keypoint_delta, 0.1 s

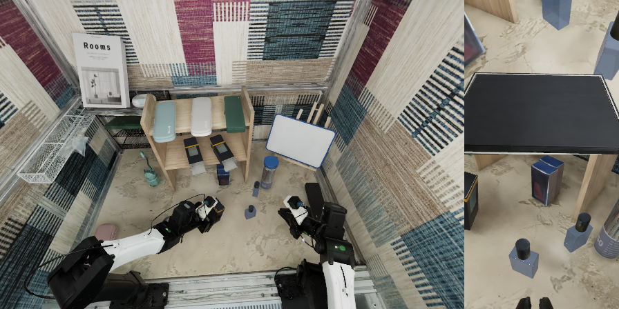R 183 694 301, -64 43 64, 70 -3 72, 7. L -84 804 351, 62 53 57, 65 6 -76, 61. Camera 900, 0 77 64, 100 0 0

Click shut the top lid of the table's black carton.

R497498496489496486480498482 L543492522451490583420485529
